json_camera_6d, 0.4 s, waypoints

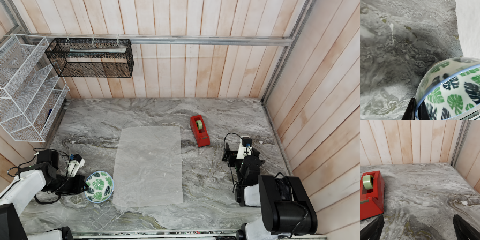R 248 113 898, 6 -61 79, 100 7 -3, 93. L -376 269 838, 33 41 85, 94 -18 -28, 5. Camera 877, 2 -63 -77
{"right": {"position": [0.248, 0.113, 0.898], "rotation": [0.037, -0.790, -0.612, 0.997, 0.067, -0.026], "gripper": 0.093}, "left": {"position": [-0.376, 0.269, 0.838], "rotation": [-0.037, -0.895, 0.445, 0.943, -0.178, -0.280], "gripper": 0.005}}

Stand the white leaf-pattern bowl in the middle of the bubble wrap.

{"right": {"position": [0.248, 0.113, 0.898], "rotation": [0.037, -0.790, -0.612, 0.997, 0.067, -0.026], "gripper": 0.093}, "left": {"position": [-0.376, 0.246, 0.811], "rotation": [-0.031, -0.898, 0.439, 0.943, -0.172, -0.285], "gripper": 0.000}}
